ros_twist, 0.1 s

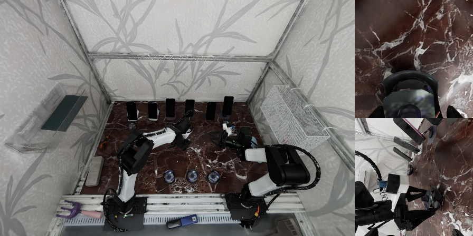R 323 -166 119, 49 84 -21, 7 -28 -96, 73. L 333 4 33, 27 -26 -93, -69 -72 0, 66. Camera -122 76 854, 63 -5 -78, -4 -100 3

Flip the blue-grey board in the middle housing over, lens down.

right_twist: {linear: {x: 0.000, y: 0.000, z: 0.000}, angular: {x: 0.00, y: 0.00, z: 0.00}}
right_gripper: {position: 0.072}
left_twist: {linear: {x: -0.002, y: 0.003, z: -0.003}, angular: {x: 0.00, y: 0.00, z: 0.02}}
left_gripper: {position: 0.066}
